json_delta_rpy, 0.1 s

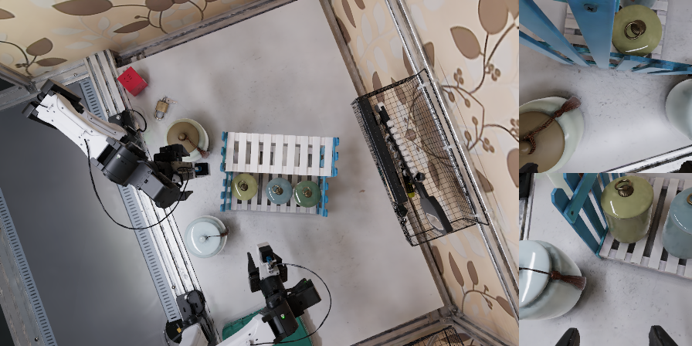R 265 -151 186, -5 74 -67, 98 -11 -19, 45. L 169 121 251, 41 -13 -90, -29 -96 0, 89. Camera 326 3 1296, 2 5 -100, 93 -36 0

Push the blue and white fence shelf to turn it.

{"right": {"position": {"x": 0.7, "y": -4.4, "z": -0.7}, "rotation": {"roll": 0.1, "pitch": 0.0, "yaw": 0.3}}, "left": {"position": {"x": -0.1, "y": -14.8, "z": -2.6}, "rotation": {"roll": 0.1, "pitch": -0.1, "yaw": -0.9}, "grip": 1.00}}
